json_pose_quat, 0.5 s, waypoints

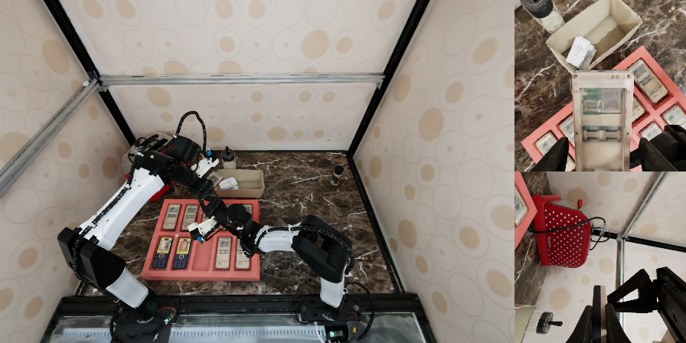R 302 130 222, 63 77 1, -17 12 98, 14. L 341 121 244, 36 -29 -89, -64 -77 -1, 64. Camera -129 -55 885, 64 -1 -77, -1 -100 0
{"right": {"position": [0.302, 0.130, 0.222], "rotation": [0.307, 0.168, 0.683, 0.641], "gripper": 0.014}, "left": {"position": [0.341, 0.121, 0.244], "rotation": [0.077, 0.914, -0.329, 0.223], "gripper": 0.064}}

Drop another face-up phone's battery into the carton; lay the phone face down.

{"right": {"position": [0.302, 0.130, 0.219], "rotation": [0.307, 0.170, 0.685, 0.638], "gripper": 0.000}, "left": {"position": [0.346, 0.118, 0.242], "rotation": [0.076, 0.914, -0.329, 0.226], "gripper": 0.061}}
